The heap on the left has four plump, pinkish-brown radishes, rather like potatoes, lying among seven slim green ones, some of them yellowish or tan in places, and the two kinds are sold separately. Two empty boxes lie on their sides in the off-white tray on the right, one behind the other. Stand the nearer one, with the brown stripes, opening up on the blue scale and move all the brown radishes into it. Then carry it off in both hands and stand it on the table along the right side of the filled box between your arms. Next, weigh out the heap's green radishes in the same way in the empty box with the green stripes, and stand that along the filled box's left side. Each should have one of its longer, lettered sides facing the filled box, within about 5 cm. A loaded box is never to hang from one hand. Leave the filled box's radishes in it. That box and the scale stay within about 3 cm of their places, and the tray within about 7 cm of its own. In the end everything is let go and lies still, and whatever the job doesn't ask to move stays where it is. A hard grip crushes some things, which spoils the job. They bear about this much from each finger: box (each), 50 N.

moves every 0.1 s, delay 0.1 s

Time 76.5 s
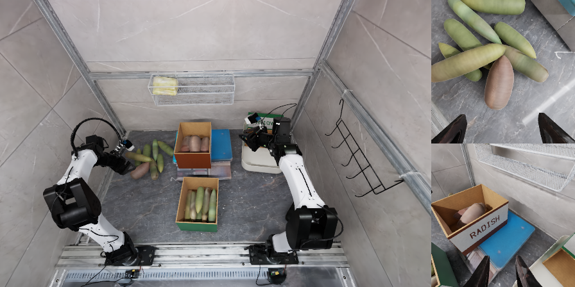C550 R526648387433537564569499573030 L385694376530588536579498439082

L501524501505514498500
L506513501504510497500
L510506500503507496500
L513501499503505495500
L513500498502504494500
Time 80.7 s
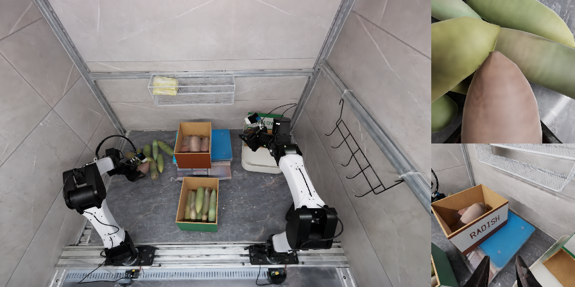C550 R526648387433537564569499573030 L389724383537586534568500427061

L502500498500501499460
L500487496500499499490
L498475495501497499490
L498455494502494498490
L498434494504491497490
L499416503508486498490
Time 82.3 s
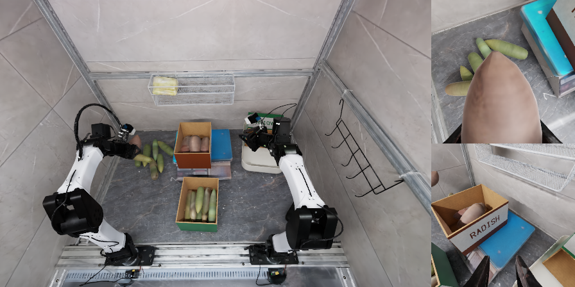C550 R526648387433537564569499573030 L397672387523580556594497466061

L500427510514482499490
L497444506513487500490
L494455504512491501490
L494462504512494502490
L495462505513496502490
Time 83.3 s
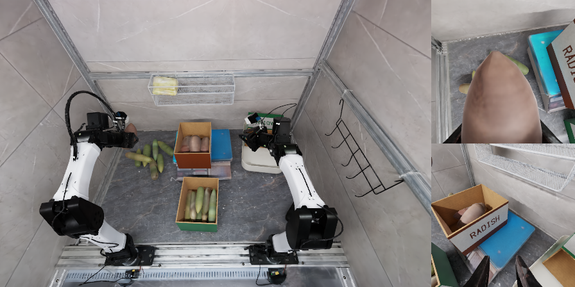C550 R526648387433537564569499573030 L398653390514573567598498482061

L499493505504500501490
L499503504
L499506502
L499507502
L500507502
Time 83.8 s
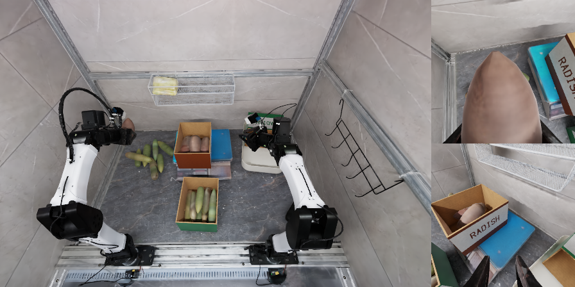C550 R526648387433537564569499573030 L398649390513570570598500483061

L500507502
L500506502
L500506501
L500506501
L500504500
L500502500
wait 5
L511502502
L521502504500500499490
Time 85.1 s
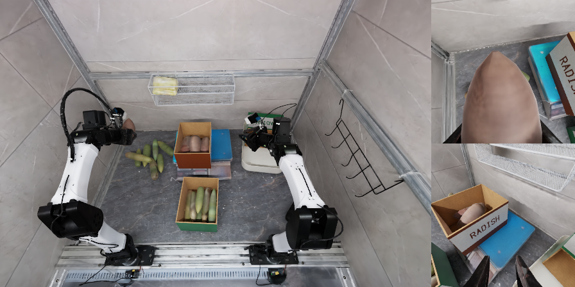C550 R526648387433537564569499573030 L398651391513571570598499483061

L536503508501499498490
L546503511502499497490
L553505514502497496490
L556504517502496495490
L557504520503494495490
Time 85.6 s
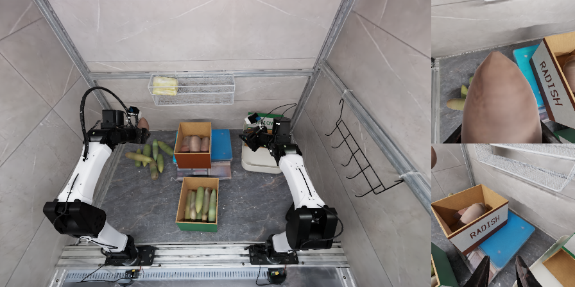C550 R526648387433537564569499573030 L416652393517570569598498478061

L558502521503493495490
L557497522505492495490
L557490522507492495490
L556487522508492495490
L556487522507492495490
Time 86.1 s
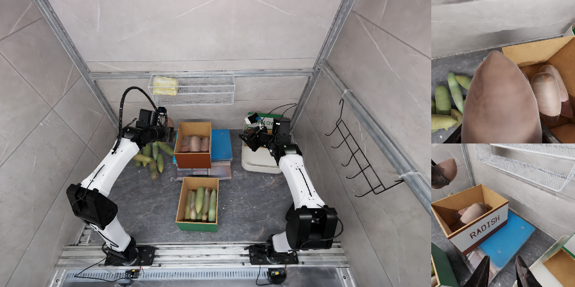C550 R526648387433537564569499573030 L443657400520570569597494478061

L556489523506492495490
L556492522506492495490
L549499519503492496490
L542505515501493497490
L524518512497493500490
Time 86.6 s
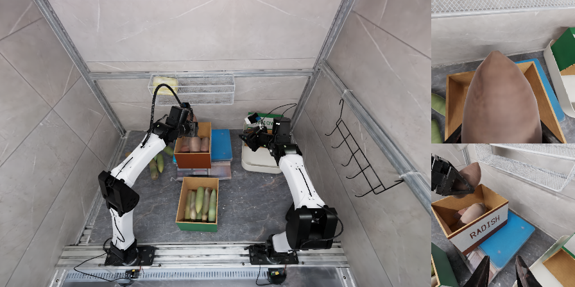C550 R526648387433537564569499573030 L472657408523565573597489478061

L510531509493493503490
L500538505490493504490
L499539503489494504490
L498531501491495503490
L499523500493496502490
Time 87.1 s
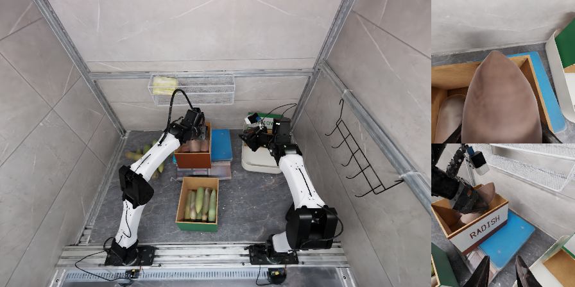C550 R526648387433537564569499573030 L478671411520572566598490482061

L498511499495496501490
L497510498496497502490
L496510497496497502490
L495509496496498502490
L495509497496498502490
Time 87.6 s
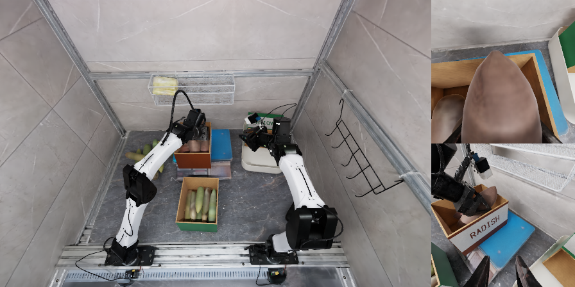C550 R526648387433537564569499573030 L479672412519573565598489484061

L495509496496498502490
L495509496496498503490
L496509496497498503490
L496509497497499503490
L495509498498499503490
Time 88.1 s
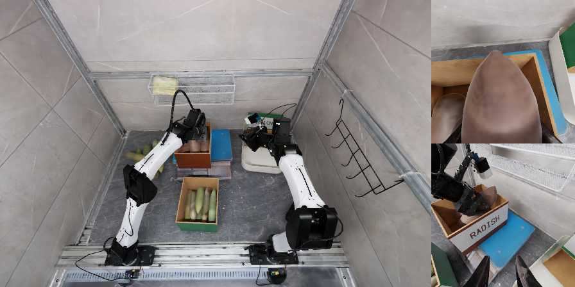C550 R526648387433537564569499573030 L478672412519574565598488485061

L495508498498499503490
L496508497498499503490
L496508497498499503490
L496508498498500502490
L497508497497500502490
L498508497497500502490
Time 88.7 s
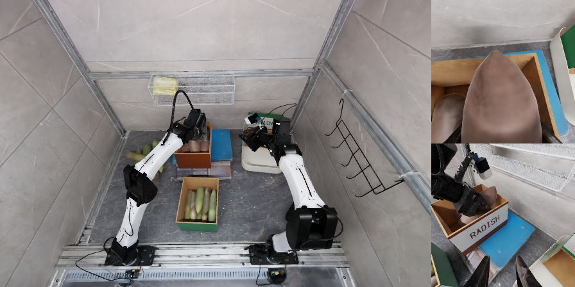C550 R526648387433537564569499573030 L478672412518573566598489486061

L498508496497500502514
L498507497497500501511
L498507497497500501509
hold
hold
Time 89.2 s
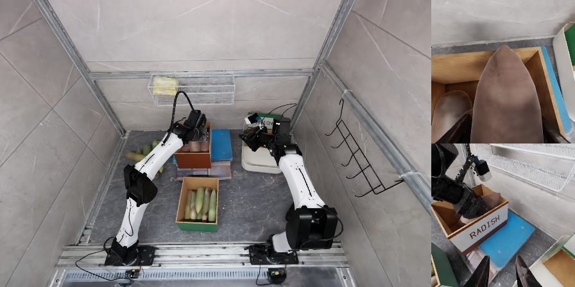C550 R526648387433537564569499573030 L478674411516575564599491486071

hold
L499490497502501499500
L498479495504501499500
L495462490507501499500
L493444486511501499500
R495502501498503500500 L489422482515501498500
R490504502496506499500 L485403480519501497500
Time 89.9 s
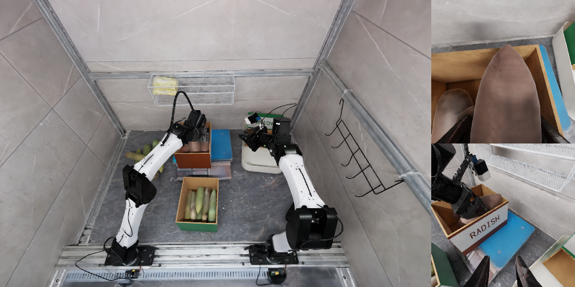C550 R526648387433537564569499573030 L477672409516575564599491486071

R484507504494511498500 L468412491520498498485
R479509504492515497500 L454429500518495499485
R477511506489520497500 L446463510513493500479
R478512508488524496500 L444489520508491501486
R479512511487527496500 L455499523507493501484
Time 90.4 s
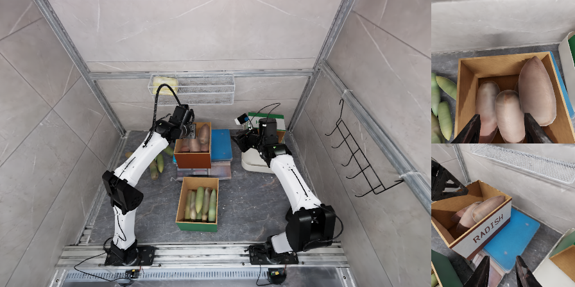C550 R515651387443546567577503564030 L459662405507574567600497493043

R480513513487528495500 L467495522508495500491
R481516513486529495500 L479485519511497498490
R482517512485530495500 L484483516510498498495
R482517510485530494500 L492474514512499497500
R483517509486530494500 L499466513514501497500
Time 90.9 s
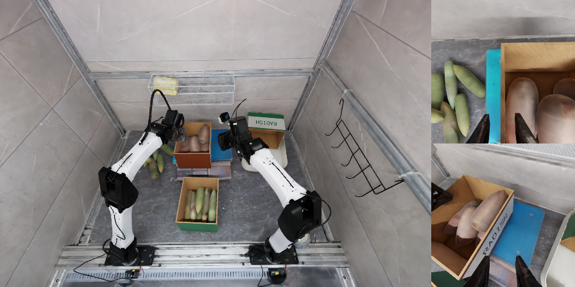C550 R502655390461559571590506543030 L447672408499578563600501500030

R485518506486529494500 L503465512514502497500
R487519504486529493500 L504465511513502497500
R491518502487526493500 L504464510513502496500
R494517500489523493500 L504464510513501496500
R500516497490519494500 L504465509513501496500
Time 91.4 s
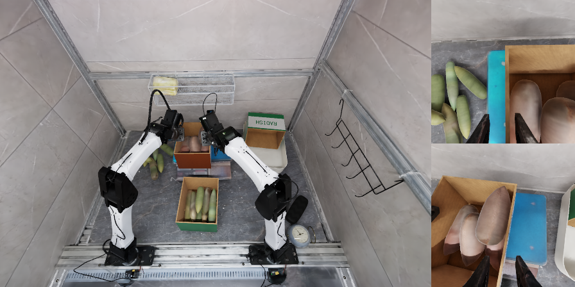C550 R489660394486572568599506514030 L447671409499576565600501500030

R502513497492516494500 L503468508511501497500
R506510496494512495500 L502476506508500497500
R507508495496508495500 L502488504504500499500
R508508495497505495500 L501497503
R506505497499504496500 L501501501
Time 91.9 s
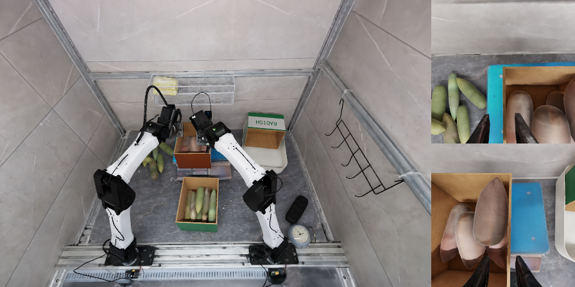C550 R488662394495577564600504503030 L448663411501570572600499499030

R504503499500503497500 L501503501
R503502500501503497500 L501504500
R502502500500502497500 L501505500
R501502500 L501505500
R500502501 L501506500
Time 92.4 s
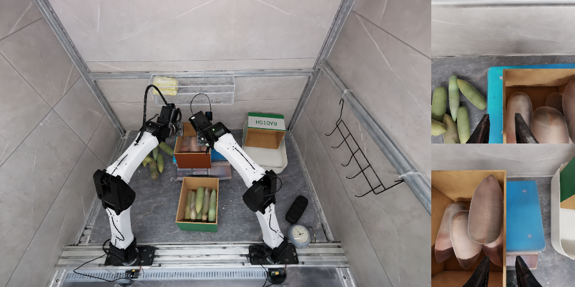C550 R489663394498577564600502500030 L448662411501569572600498499030

L500506500
L500506500
L500506500
L501506500
L501506500
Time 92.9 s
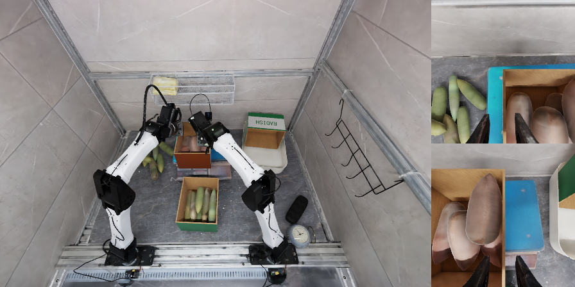C550 R489663394500577564600501500030 L448662411501569572600498499030

L500505500
L500504500
L500502500
hold
hold
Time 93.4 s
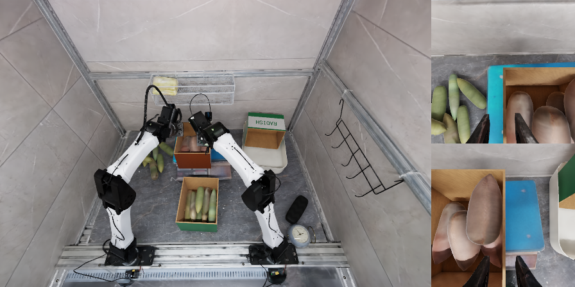C550 R489663394500577564600501500030 L448663411501570572600499499030

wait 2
R500509500 L500509500
R500518500 L501518500
R500527499500500500494 L501527501500500499494
R500521499502500502494 L502527501502501499494
R499506501506500505494 L502517503504501498494
R498497502508500506500 L503509503506501497500
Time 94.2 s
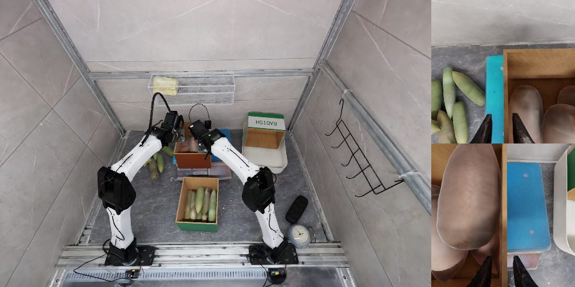C550 R489677393503580560600496500024 L448675411500573568600501499024

R500497500505500504500 L502503502505501498500
R500497499503500503500 L500504499
R501497497501500501494 L500505498500500500494
R502496497501500501494 L499505496499501500494
R502496496501500501490 L498506496498500501490
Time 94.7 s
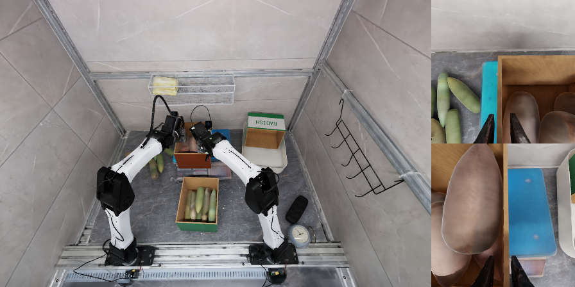C550 R489677395501577564600500499017 L449674413502568573600498499016

R501496496500499502491 L497506496498500501491
R500497496500499502493 L495507495498500501493
R499498497 L498508495497501501500
R499499497 L499509495496502500500
R499499498 L499509496496502501500
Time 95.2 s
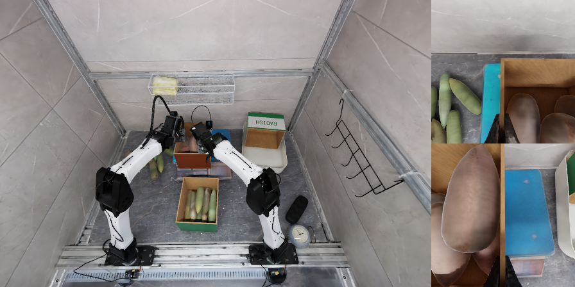C550 R489677394501577564600500499004 L448674413501566575600498500005

R499499498 L499509496496502501500
R500499498 L499510495496502501500
R500499498 L499509495496502501500
R500499499 L499509496496501501500
L499510495495501501500
L499510495495501501500
L499510495495501501500
L499510496495501501500
L499510496495501501500
L499509496496501501500
R500499500500500500496 L499509496495501501495
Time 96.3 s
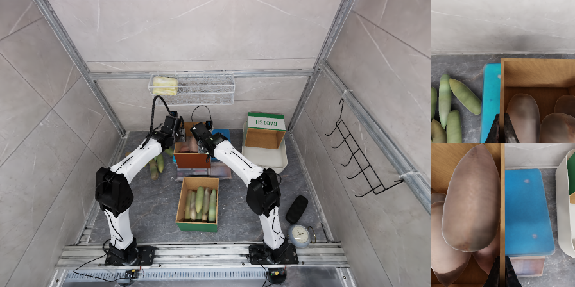C550 R489677394500577564600501499004 L448673413501566575600498500004

L499509496496501501495
L499509496496501501500
L500508496496501500500
L499509496496501500500
R501483501502500501504 L502491498499500499504
R502467502505501502500 L504473499502500498500
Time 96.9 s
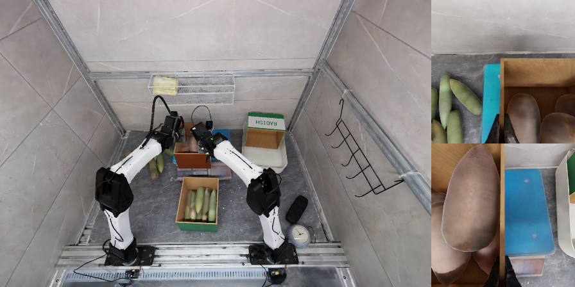C550 R489677394500577564600501499004 L448673413501566575600499499004

R503450503507501503500 L506455501505499497500
R503434507511502504500 L508437505510498495500
R506428506514502504500 L511428504513498495500
R510424505517502504500 L514422503516498495500
R516428498517502505500 L520425496516498495500
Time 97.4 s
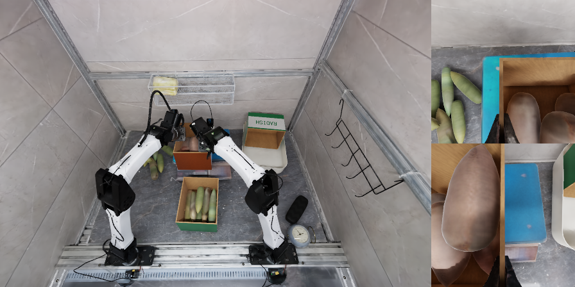C550 R491670390500581558600501499004 L450668409502573569600499498004

R524431490517502504500 L525429489516497495500
R536438478517503504500 L537436477516498494500
R543445470518503504500 L545443469517498493500
R545451465519503504500 L547448463517497493500
R541451466521501504500 L542447461519495493500
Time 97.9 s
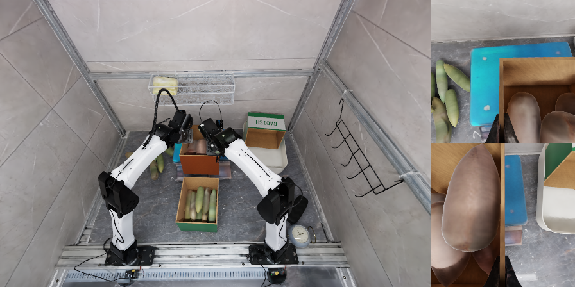C550 R503665377503584555600500496004 L462664397504576565600499495004

R537452469522500505500 L537446462520494493500
R535454472523499505500 L535448464520493493500
R535457473523499506500 L535451465519493494500
R535460473522499506500 L536454465518493494500
R535462474521499505500 L535456465517493494500
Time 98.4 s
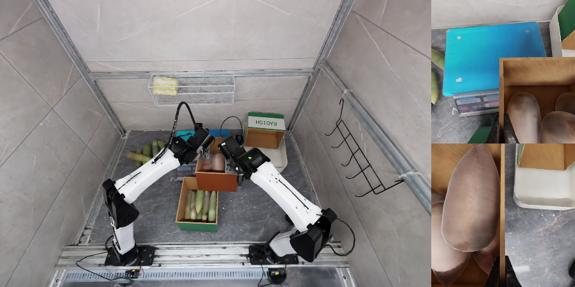C550 R523664353504583556600499493004 L483664374506575566600498493004

R536462474521499505500 L536458466516493493500
R538466474520500504500 L538463467515493494500
R539471472518500503500 L540469466513494494500
R538477472517500503500 L539477465512494494500
R536483473517499503500 L537483466511493494500
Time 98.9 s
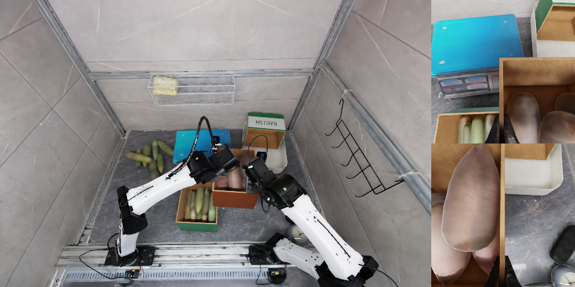C550 R539663335504581559600501493004 L499661356506572569600499492004

R525499484516499503500 L527500475511493494500
R514513495516499503500 L518513484511494494500
R499524511516498503500 L505525499511493494500
R490526523517498504500 L498525511512494493500
R487504530520499504500 L495501518514494493500
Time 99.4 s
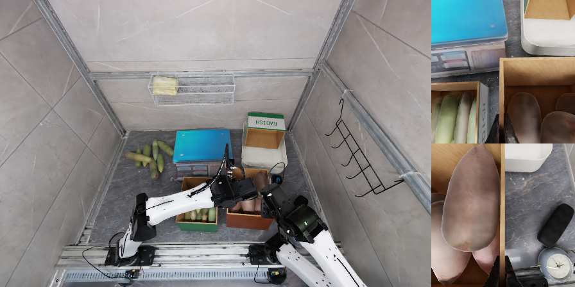C550 R551681319505583556600499493004 L511681341506575566600499492004

R487481532521499505500 L495478521515495493500
R488465532522500505500 L497460522516495494500
R489462533522500505500 L496456523516496494500
R489462533522500505500 L496457522516496494500
R489462532522500505500 L496457522516496494500
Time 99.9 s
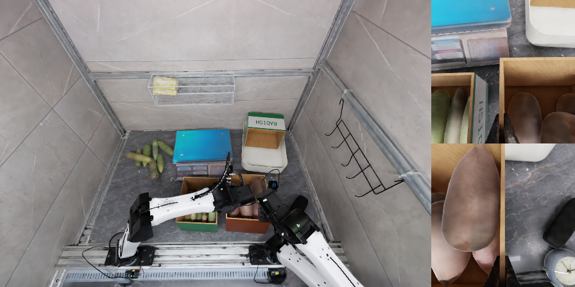C550 R550686319505583556600499493004 L510686341506575566600499493004

R489463531521500505500 L496459520515495494500
R490467527518500505500 L497465516513496495500
R491474522515500505500 L498474512510496495500
R492481518512501505500 L500483509506496496500
R492487514509501506500 L501490506504497497500
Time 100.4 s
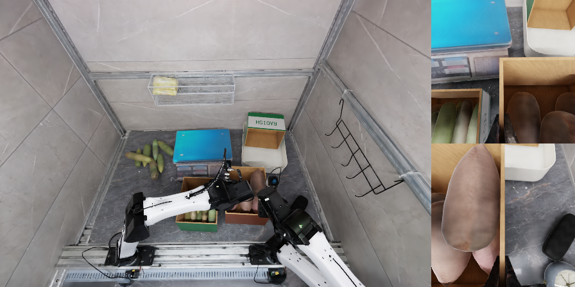C550 R549680324504576565600499494004 L509677345506567574600497494004

R493490511507501506500 L502495503502498497500
R494492508505501505500 L503499501501498497500
R494494506504501505500 L503501499500499497500
R495494506504501505500 L504502499499499497500
R495495505503501505500 L504502499499499497500
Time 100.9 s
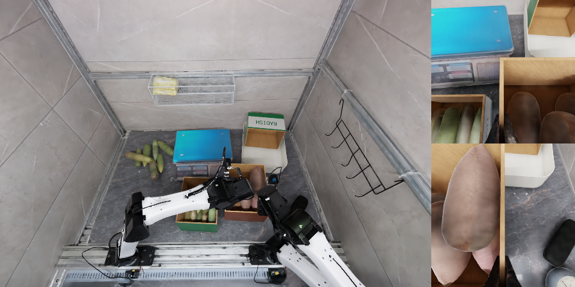C550 R549678326504574568600499495004 L508675346505565576600498495004

R495495505503501505500 L503502499499499497500
R495496504503501505500 L504503498499499497500
R495496504502501505500 L504503498498499497500
R495496504502501505500 L504503498498499497500
R495506505501501505500 L503514500497500498500
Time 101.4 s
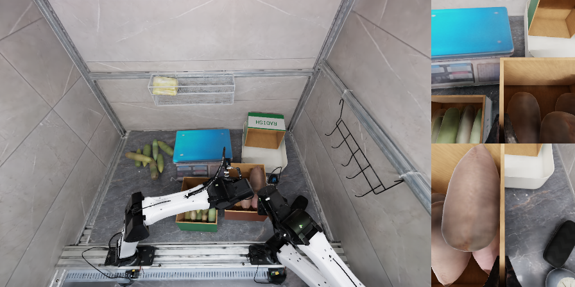C550 R548678326504573568600499495004 L508675346505564576600498496004

R495515506500500504500 L502525501496500499500
R494529507498499503500 L501539503495501500500
R494539507496499502500 L500549503494501501500
R493541507496498502500 L499550503494501501500
R494539506497498501500 L500547503495502502500
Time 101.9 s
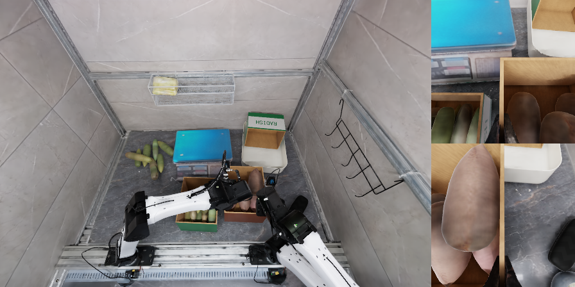C550 R548688328503576565600500496004 L507685347504567574600498496004

R496535505 L501541502496502502500
R498532503 L503539501496502501500
R499528502 L505536500496503501500
R500526501 L506535500496503500500
R500524500 L506532499496503500500
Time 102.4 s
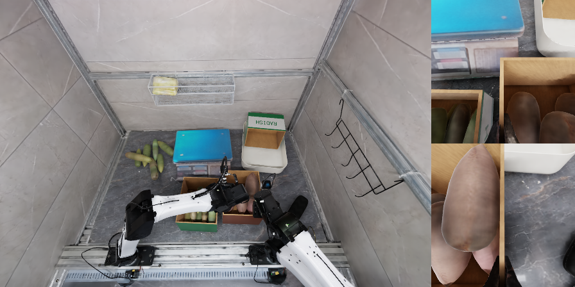C550 R547697329501576565600501497004 L506694348503568573600499497004

R501522500 L506531499496503500500
R501517500 L506525498496503500500
R501512500 L506521498496503500500
R501510499 L505519498496503500500
R501510499 L505519498496503500500
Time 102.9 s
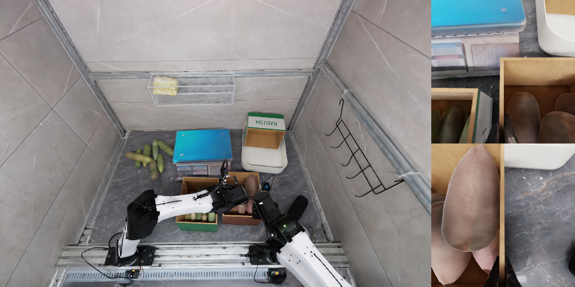C550 R547701329501576565600501496004 L506698349503568574600499497004

R501510500 L505519498496502500500
R501510500 L505519498496502500500
R500510500 L505519498496502500500
R500510499 L504518497496502500500
R500510499498499499515 L504518497496502500514
R500510500498500499515 L504518497496502500514
R502513496495499498511 L503518495496503502510
